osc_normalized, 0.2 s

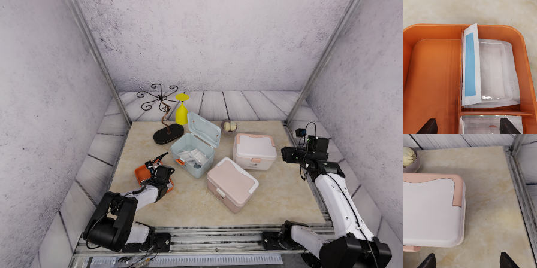R 329 -352 245, 76 -5 -65, -7 -100 0, 61. L 296 310 44, 60 36 -71, 53 -85 2, 57. Camera -121 75 900, 65 -2 -76, -2 -100 1

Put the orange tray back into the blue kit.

[0.000, 0.000, 0.000, 0.000, 0.000, 0.000, -0.36, -0.014, 0.005, -0.032, 0.002, 0.021, 0.001, -0.22]
